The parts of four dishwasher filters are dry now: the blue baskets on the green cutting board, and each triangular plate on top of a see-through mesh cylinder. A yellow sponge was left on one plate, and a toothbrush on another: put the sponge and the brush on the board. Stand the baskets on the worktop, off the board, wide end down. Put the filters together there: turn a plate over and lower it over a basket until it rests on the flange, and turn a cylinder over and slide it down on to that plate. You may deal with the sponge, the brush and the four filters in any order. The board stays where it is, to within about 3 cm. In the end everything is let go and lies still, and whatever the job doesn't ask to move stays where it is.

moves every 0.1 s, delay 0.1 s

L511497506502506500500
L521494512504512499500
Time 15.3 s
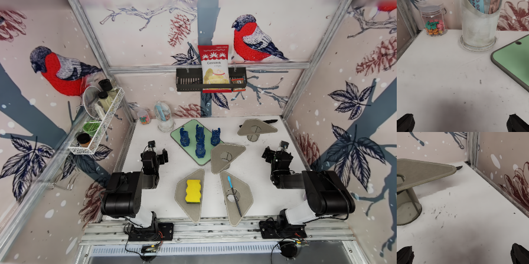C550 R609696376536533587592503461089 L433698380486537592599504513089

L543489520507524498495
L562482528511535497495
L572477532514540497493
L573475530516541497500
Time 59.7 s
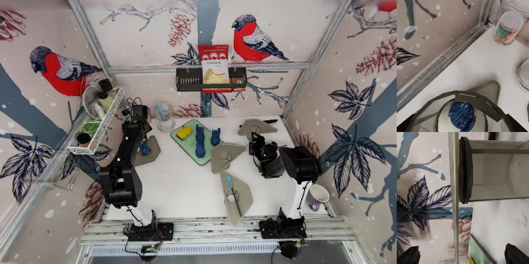C550 R578697400483512598503599488078 L411665389450570551571500570077

hold
L500506502
L499510505502500500500
L499519505
L499526506
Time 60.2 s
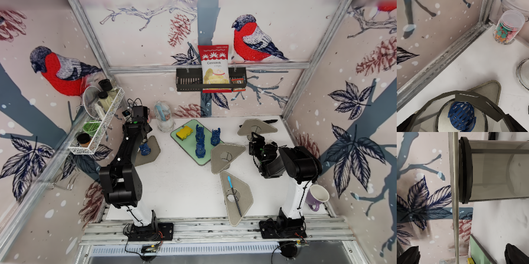C550 R578697400483512598502599488078 L410668389450571550571500570077

L500532506
L500535507501500501500
L500535507
L500532507
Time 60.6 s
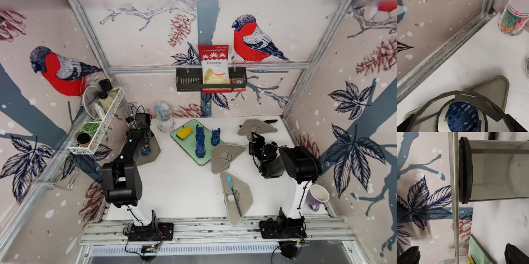C550 R578697400483512598502599488078 L410681389450572549571502571077

L500528506503500500500
L500525506504500500500
L500520506504500500500
L500517505503500500500
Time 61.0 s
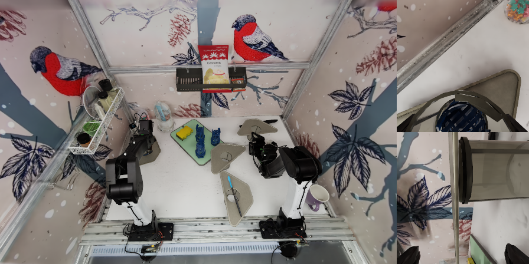C550 R578697400483512598502599488078 L410692388450572548571502570077

L500510504503500500500
L500505504503500500500
L501502503
L501500503
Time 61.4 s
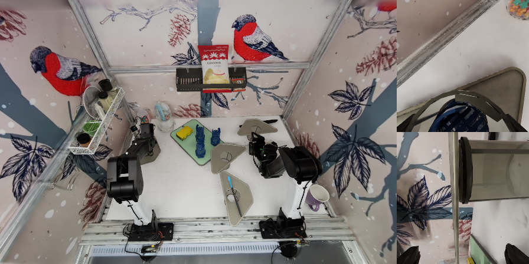C550 R578697400483512598502599488078 L410694389450571550571501570077

hold
hold
hold
hold
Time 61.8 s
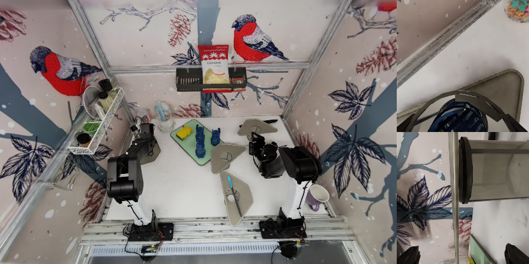C550 R578697400483512598502599488078 L410694390450570551571500570077

L501502500500500500514
L501501500500500500513
L501501500500500500510
hold
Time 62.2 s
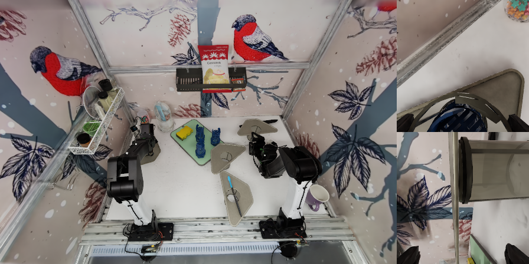C550 R578697400483512598502599488078 L410695389450570550571500570088

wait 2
L506491493500502500500
L513482487500504500500
L520471477499506500500
L527459471500508499500
L527455470501507500500
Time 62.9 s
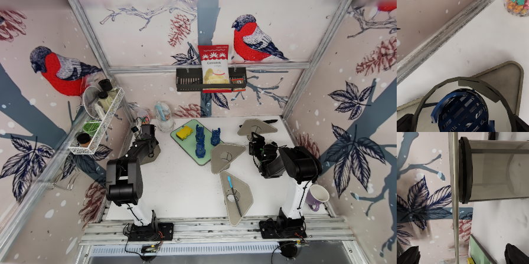C550 R578697400483512598502599488078 L414690385452571552573500568088

L524461469500507500500
L530473479495515499500
L536480489491523498500
L552494497483540498500
